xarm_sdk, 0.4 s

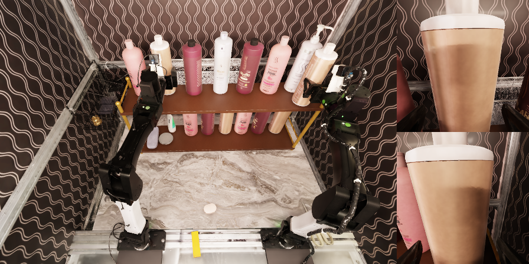R 471 -413 474, 100 3 5, 4 -100 -3, 92. L 564 205 479, 100 -4 7, -4 -100 0, 92. Camera -122 51 907, 63 1 -78, -1 -100 -2
right.set_servo_cartesian([470.7, -413.4, 474.3, -27.1, -86.5, -150.9])
right.set_gripper_position(844)
left.set_servo_cartesian([563.8, 205.1, 479.3, -2.9, -85.8, -179.7])
left.set_gripper_position(844)

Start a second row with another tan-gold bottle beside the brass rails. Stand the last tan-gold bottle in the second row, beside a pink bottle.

right.set_servo_cartesian([492.3, -412.2, 481.3, -5.2, -85.1, -173.5])
right.set_gripper_position(846)
left.set_servo_cartesian([583.8, 203.2, 480.2, -2.4, -85.9, -180.4])
left.set_gripper_position(850)
